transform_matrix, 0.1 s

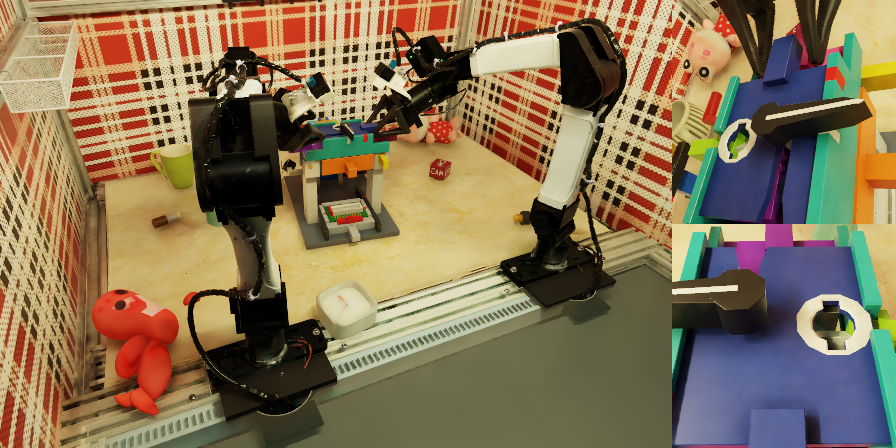R 324 -50 230, 13 86 -49, 99 -14 1, 40. L 292 101 272, 29 -86 -42, -86 -4 -51, 51. Camera -517 394 640, 75 -32 -58, -39 -92 0
right matrix: 0.065 0.990 0.129 0.324 0.489 -0.144 0.860 -0.050 0.870 0.007 -0.494 0.230; gripper: 0.040
left matrix: -0.425 -0.858 0.288 0.292 -0.509 -0.037 -0.860 0.101 0.749 -0.512 -0.421 0.272; gripper: 0.051

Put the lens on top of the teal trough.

right matrix: 0.067 0.990 0.125 0.323 0.489 -0.141 0.861 -0.052 0.870 0.003 -0.493 0.230
left matrix: -0.425 -0.859 0.287 0.292 -0.508 -0.037 -0.861 0.101 0.750 -0.511 -0.420 0.272; gripper: 0.050
